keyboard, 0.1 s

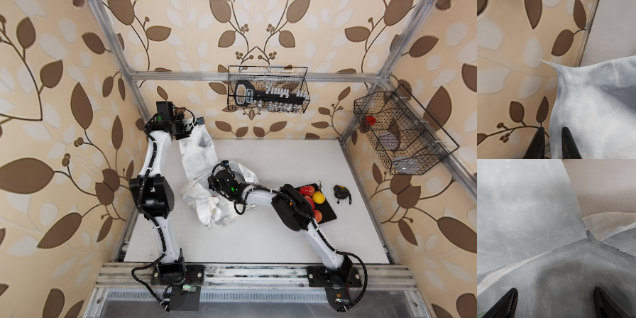R -115 857 553, -50 51 70, 86 43 29, 70. L -226 621 690, 27 62 74, 24 70 -67, 15. Camera 890, 0 78 62, 100 0 0

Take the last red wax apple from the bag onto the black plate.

R> s1 k2 L> a2 f1 w2 x15
